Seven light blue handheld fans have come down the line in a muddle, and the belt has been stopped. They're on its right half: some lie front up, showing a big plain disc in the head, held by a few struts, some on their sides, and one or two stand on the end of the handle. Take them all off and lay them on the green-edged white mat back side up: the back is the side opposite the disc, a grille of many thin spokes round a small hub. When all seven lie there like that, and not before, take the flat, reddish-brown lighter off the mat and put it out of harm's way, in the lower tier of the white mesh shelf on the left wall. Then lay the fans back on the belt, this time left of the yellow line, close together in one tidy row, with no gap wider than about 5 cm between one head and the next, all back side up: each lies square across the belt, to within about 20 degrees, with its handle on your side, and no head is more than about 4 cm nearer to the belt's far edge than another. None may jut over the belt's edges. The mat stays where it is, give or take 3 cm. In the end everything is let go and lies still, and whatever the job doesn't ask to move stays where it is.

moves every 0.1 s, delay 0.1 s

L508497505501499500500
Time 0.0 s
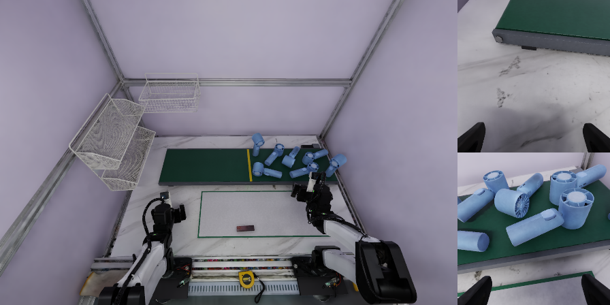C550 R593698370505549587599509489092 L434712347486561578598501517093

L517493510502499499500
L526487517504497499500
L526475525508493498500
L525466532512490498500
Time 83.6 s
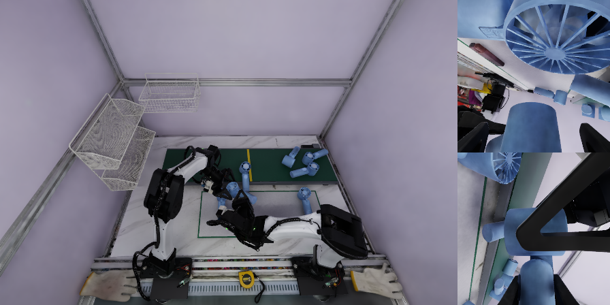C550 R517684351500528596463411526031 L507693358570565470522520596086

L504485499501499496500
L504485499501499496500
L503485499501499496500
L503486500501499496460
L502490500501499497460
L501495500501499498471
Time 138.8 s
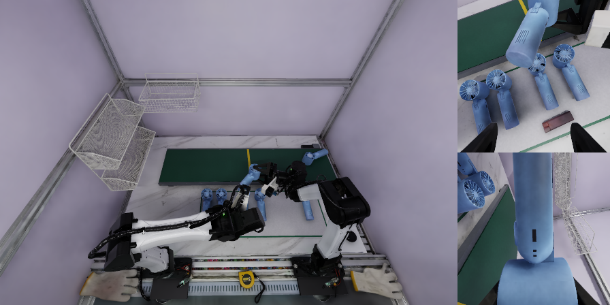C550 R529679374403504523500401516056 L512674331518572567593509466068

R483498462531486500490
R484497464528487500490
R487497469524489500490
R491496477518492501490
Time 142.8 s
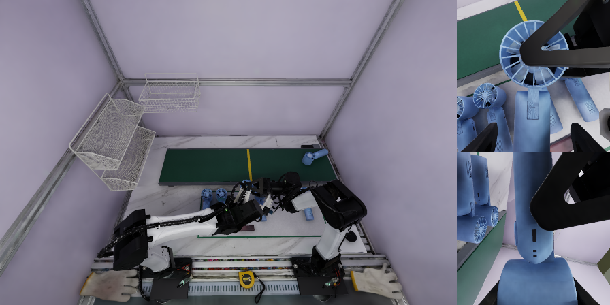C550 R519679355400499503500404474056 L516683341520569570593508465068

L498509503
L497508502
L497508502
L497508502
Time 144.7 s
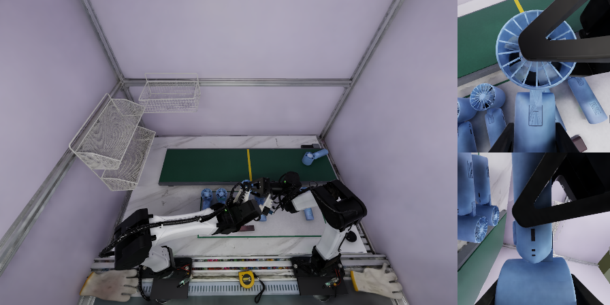C550 R519679355400500503500403474068 L515686341520570569593509464034

L501494502
L501494502
L501494502
L501494502
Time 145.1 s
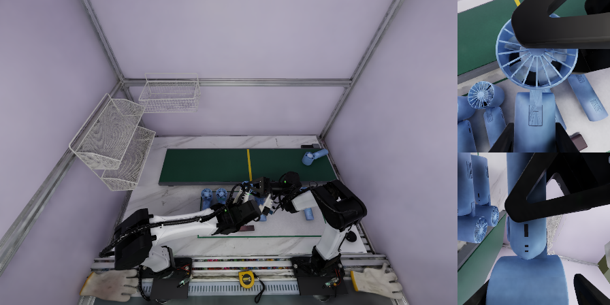C550 R519679355400500503500403474076 L515687341520570568593509463034

L501494502
L501494502
L501494502
L501494502
L501494502
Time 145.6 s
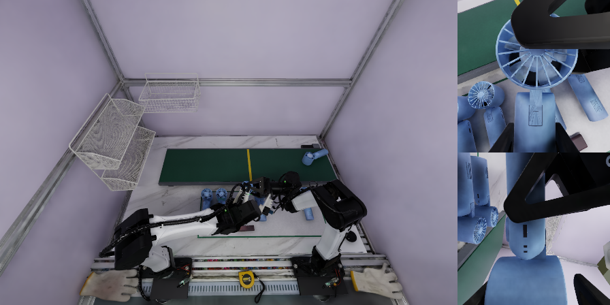C550 R519679355400499502500404474076 L515687341520570568593509463034

L501495502
L501496501
L501498500
L501498500
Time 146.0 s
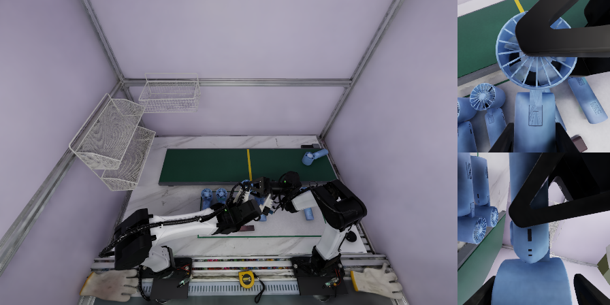C550 R519678355400499502500404474076 L515686342520569569593509464034

hold
hold
hold
hold
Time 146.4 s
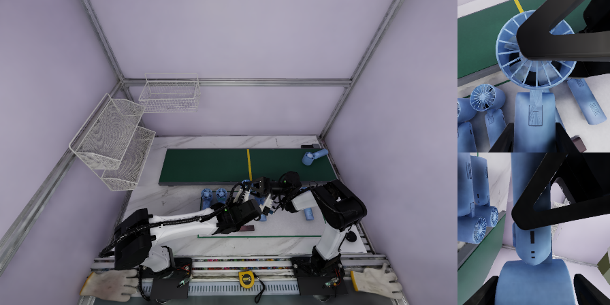C550 R519678355400499502500404474076 L515685342520569570593508464034

hold
R501501500
R502501500
R514501500
R526501500
R535496504493505502500
R537490504487508504500
R531483506483510506500
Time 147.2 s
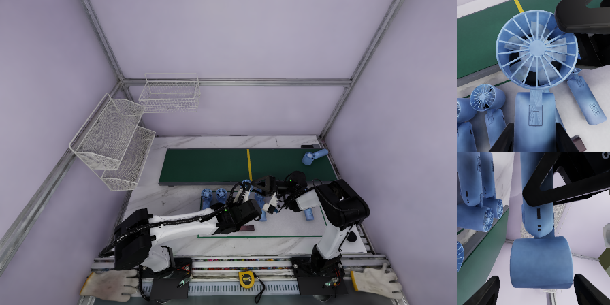C550 R527679358400500507499403477076 L515685342520569570593508464034

R526477508481511507500
R521476509479512508500
R519479510477513509500
R519482513475515509500
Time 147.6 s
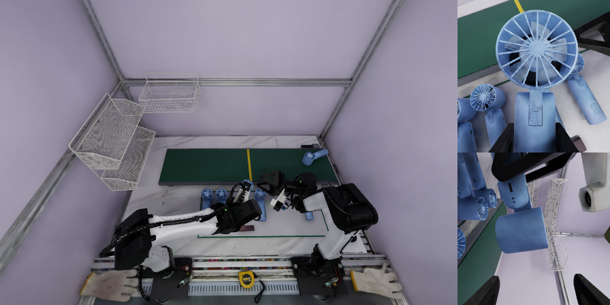C550 R535674361402496518503400494076 L515685342520569570593509464034

R519484515474516509500
R519485516473517509500
R518488516472517509500
R518492516470518509500
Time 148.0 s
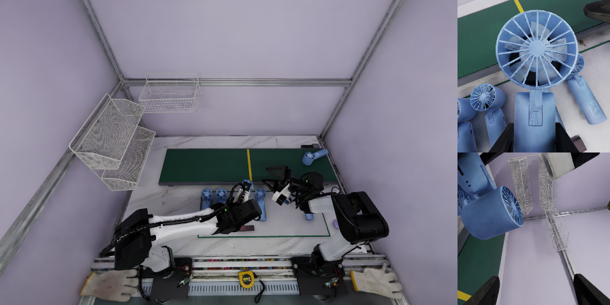C550 R540668365405494532510401512076 L515685342520569570593509464034

R518494517469518509500
R519496517469518509500
R519497518470518509500
R519495519470518509495
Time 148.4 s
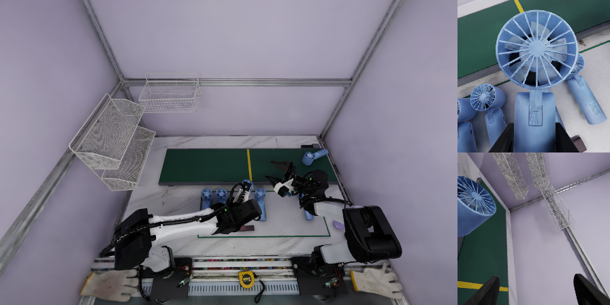C550 R545664369412497547521408533076 L515685342520569570593509464034

R519492519471518509495
R519491519472518509495 L495501500499499501490
R520493518472519509500 L490502501498497501490
R520496516473518509500 L505503501495494500490
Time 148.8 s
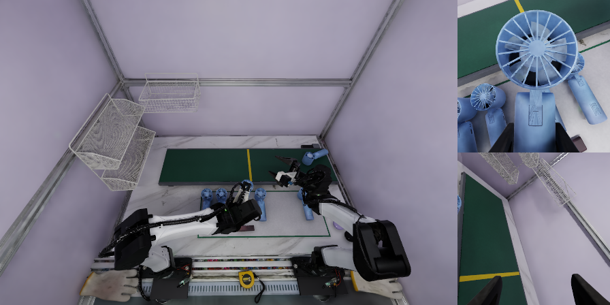C550 R549660374420504560533420550070 L515685342520569569593509464034

R519497514475517509500 L522505502492490500490
R517497511480514508500 L530506503492490501490
R516496511482514508500 L533516501491489502490
R517494511482514508500 L530522496491490504490
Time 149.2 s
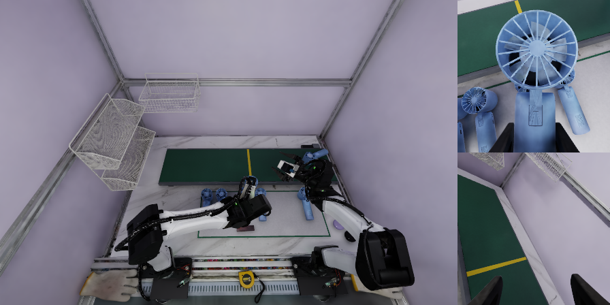C550 R553659378429515569546435560070 L523682344517571568596504472034

R516491509485513508500 L526521496492490504490
R517488509486514508495 L528522496492490504490
R517490509485514509495 L528523497493490504490
R516489508487513508500 L525523497494491504490
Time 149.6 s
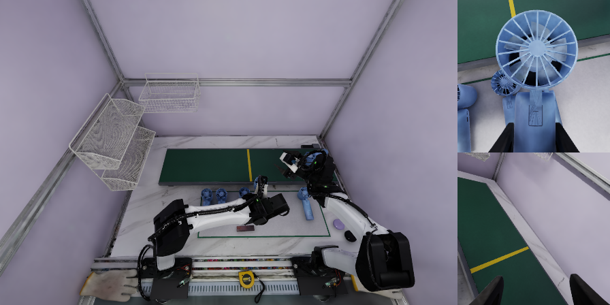C550 R557659382437523574556448564067 L535684345512575565598501481034

R518490509486514509500 L525526496494491504490
R520492510485516510500 L525527496494491505490
R517493509487513508500 L520524497495492505490
R519494510486515509500 L520529496495492505490
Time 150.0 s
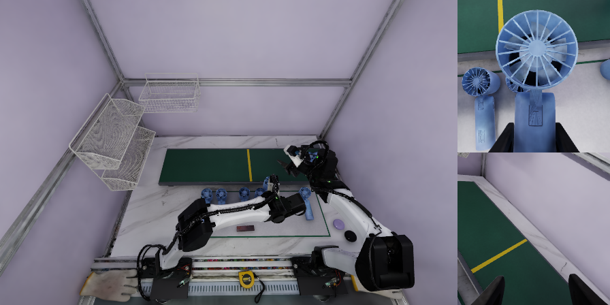C550 R562657385444529578567461563065 L548687346509577563599497490034

R521498512484516510500 L519533496495492506490
R523499513483518511494 L522541498495492506490
R523500513484518512494 L519550497495493507490
R519500510487516510500 L509549496495494508490
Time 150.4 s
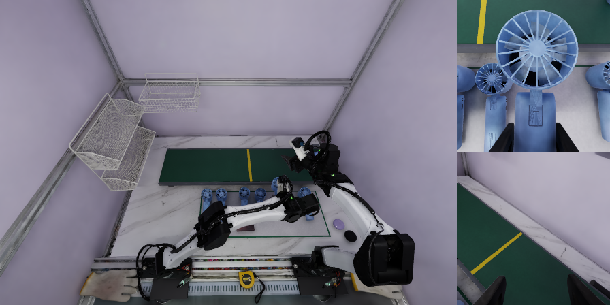C550 R567656388453537580578475557061 L559692347507578562600493498034

R521501510486517511500 L499552496496496508490
R524501512486518512500 L493554497497498507490
R527501514485521513500 L491550497497499506490
R528503514485522513500 L492548498498499506490
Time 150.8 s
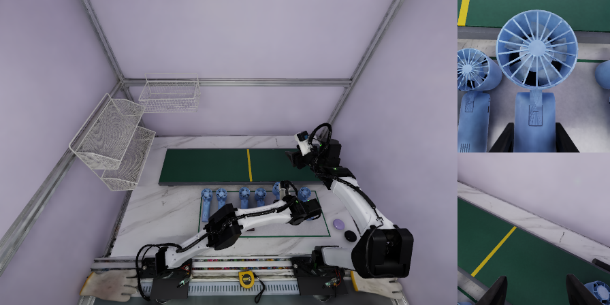C550 R573657392462546581588490547060 L562703347502579561600495502034

R528505513485522514500 L494538498498500505490
R529506512486523514500 L493535498498500505490
R530508512487524514500 L490535497498500507490
R529508511488524514500 L489533497497500508490
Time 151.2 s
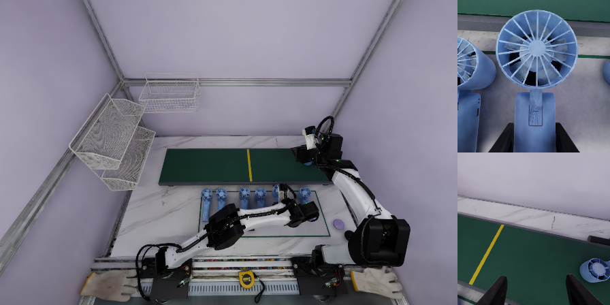C550 R581660396473555579596507528060 L562707347504579561600494502034

R530509511488524514500 L490529497497500508490
R530509512489525514500 L489529497497500508490
R530510511490525514500 L489528496497500508490
R529511511491525513500 L490525496497500507490
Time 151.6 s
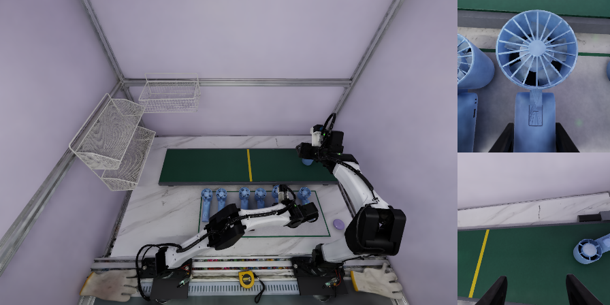C550 R590664400484563576598521503060 L563709347503579561600494502034

R530512510491526513500 L490525496497501507490
R530512511492526513500 L490525496497501507490
R530512511492526513500 L490523495498501507531
R530512510492526513500 L492518495498500506531
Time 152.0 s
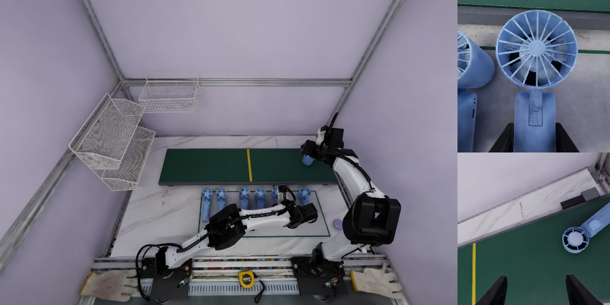C550 R598670403494570571592531478060 L562711347502580560600496502039

R530512510492526513500 L495508496499500504520
R530513510492526513500 L496503497
R531515509491526512500 L497489495
R531516509491526512500 L496477492
